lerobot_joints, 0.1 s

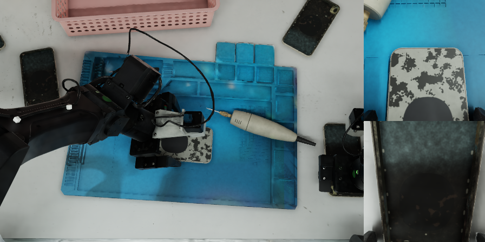R joints -8 65 24 -39 -1 -5, 173 -321 14, 18 -1 -98, -4 -100 0, 86. L joints -38 108 54 -13 31 51, 242 2 17, -6 -61 -79, -100 9 0, 86. Camera -5 -6 859, 32 0 -95, 0 -100 0
{"right_j1.pos": -8.2, "right_j2.pos": 65.5, "right_j3.pos": 24.0, "right_j4.pos": -39.3, "right_j5.pos": -0.6, "right_j6.pos": -4.8, "right_grip.pos": 99, "left_j1.pos": -38.3, "left_j2.pos": 107.9, "left_j3.pos": 53.8, "left_j4.pos": -13.0, "left_j5.pos": 31.4, "left_j6.pos": 50.5, "left_grip.pos": 99}

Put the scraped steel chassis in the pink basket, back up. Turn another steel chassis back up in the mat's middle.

{"right_j1.pos": -8.4, "right_j2.pos": 66.6, "right_j3.pos": 24.0, "right_j4.pos": -39.1, "right_j5.pos": -0.6, "right_j6.pos": -5.2, "right_grip.pos": 100, "left_j1.pos": -38.3, "left_j2.pos": 108.0, "left_j3.pos": 53.9, "left_j4.pos": -13.1, "left_j5.pos": 31.4, "left_j6.pos": 50.5, "left_grip.pos": 100}
